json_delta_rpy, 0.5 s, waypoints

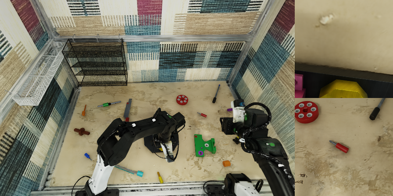R 256 -308 233, 81 -1 -58, -2 -100 -1, 53. L 226 -16 53, 3 1 -100, -20 98 0, 42. Camera -147 70 872, 65 -2 -76, -4 -100 -1

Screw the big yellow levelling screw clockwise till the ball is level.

{"right": {"position": {"x": 0.0, "y": 0.0, "z": -0.2}, "grip": 0.58}, "left": {"position": {"x": 2.2, "y": -0.7, "z": 1.6}, "rotation": {"roll": -1.0, "pitch": 0.0, "yaw": 28.0}}}
